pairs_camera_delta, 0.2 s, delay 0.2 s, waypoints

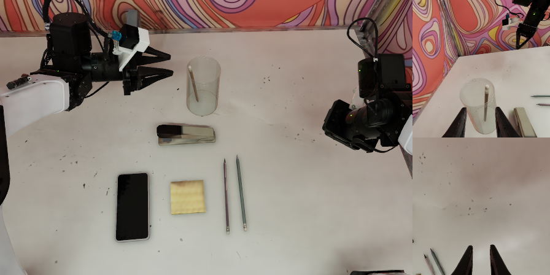R 274 -13 703, -6 9 99, 89 46 1, 21. L -86 -151 686, 96 -8 25, 16 94 -30, 33. Camera 723, 4 -47 -88

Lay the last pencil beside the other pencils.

R: position x=+5 y=-13 z=-6 rotation rx=+2.5 ry=+1.1 rz=+0.7 grip=+1 | L: position x=+2 y=+1 z=+1 rotation rx=+0.5 ry=+0.4 rz=+0.2 grip=+1
